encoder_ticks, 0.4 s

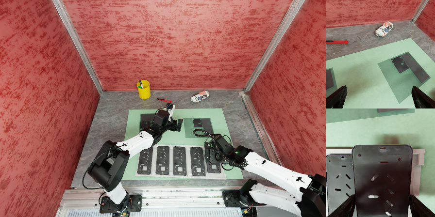R joints 36 65 33 -37 7 39, 201 -188 54, 35 9 -93, -6 -99 -12, 74. L joints -35 98 58 11 1 -13, 399 15 151, 70 -53 -49, -49 -85 21, 94. Camera -86 87 883, 61 -1 -79, -4 -100 -2
2459,2786,2422,1622,2127,2497,74,1648,3162,2706,2179,2064,1897,94

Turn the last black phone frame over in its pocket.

2461,2790,2408,1610,2151,2504,67,1649,3139,2722,2182,2070,1904,95
